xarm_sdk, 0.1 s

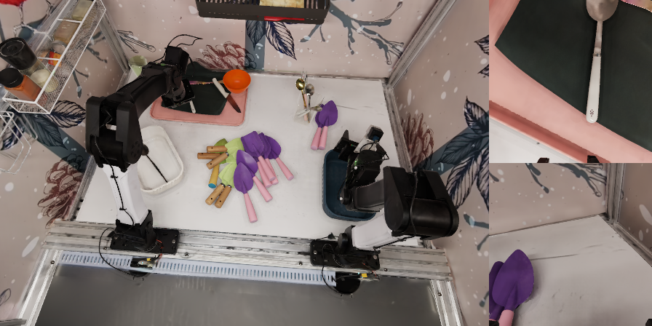R 356 -355 124, 95 -25 -18, -27 -96 -7, 88. L 478 264 112, 41 11 -90, 45 -89 9, 21. Camera -131 -3 843, 45 2 -89, 7 -100 1
right.set_servo_cartesian([355.6, -355.0, 123.6, -158.2, -78.7, -36.9])
right.set_gripper_position(850)
left.set_servo_cartesian([477.8, 264.2, 111.9, 174.0, -24.7, 29.6])
left.set_gripper_position(201)

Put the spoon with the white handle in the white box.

left.set_servo_cartesian([499.9, 259.6, 105.3, 178.4, -24.6, 24.9])
left.set_gripper_position(200)
